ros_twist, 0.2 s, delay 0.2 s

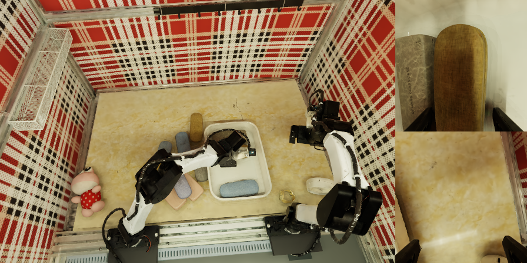R 297 -390 167, 39 -9 -92, -22 -98 0, 92. L 310 -109 46, 40 -32 -86, -90 2 -43, 68. Camera -115 46 977, 51 -2 -86, -7 -100 -2

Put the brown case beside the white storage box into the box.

right_twist: {linear: {x: 0.000, y: 0.000, z: 0.000}, angular: {x: 0.00, y: 0.00, z: 0.00}}
right_gripper: {position: 0.092}
left_twist: {linear: {x: 0.044, y: 0.052, z: 0.064}, angular: {x: -0.06, y: 0.19, z: 0.63}}
left_gripper: {position: 0.068}
